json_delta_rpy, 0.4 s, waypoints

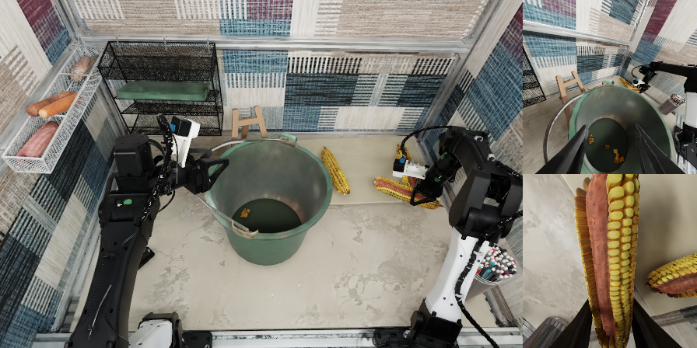R 397 -405 72, -4 22 -98, 85 -51 -15, 47. L 315 183 353, 63 -74 -24, -70 -67 26, 59. Camera -147 94 885, 62 -2 -79, -2 -100 1

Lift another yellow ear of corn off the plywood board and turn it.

{"right": {"position": {"x": -55.9, "y": -30.0, "z": -15.2}, "rotation": {"roll": 3.3, "pitch": 0.5, "yaw": 31.7}, "grip": 0.02}, "left": {"position": {"x": -0.1, "y": -0.2, "z": -0.2}, "rotation": {"roll": 0.0, "pitch": 0.0, "yaw": -0.1}}}
